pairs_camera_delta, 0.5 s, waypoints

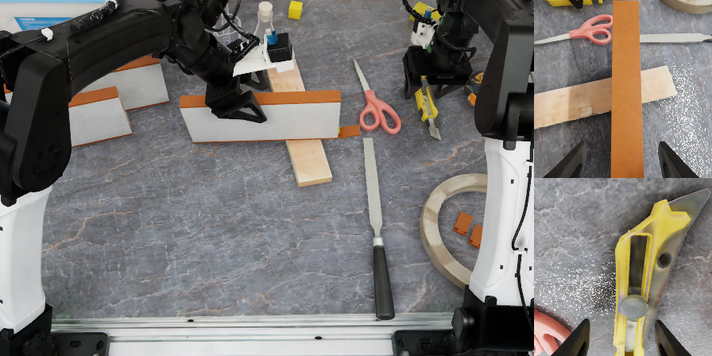R 298 -163 912, -6 50 86, 100 -3 9, 56. L -12 -126 782, 62 41 67, -3 87 -49, 64. Camera 727, 2 -50 -87

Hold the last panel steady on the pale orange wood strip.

R: position x=+8 y=-2 z=+9 rotation rx=+0.7 ry=+2.1 rz=-1.1 grip=+1 | L: position x=-1 y=-1 z=+1 rotation rx=+0.3 ry=-0.5 rz=+0.0 grip=+1
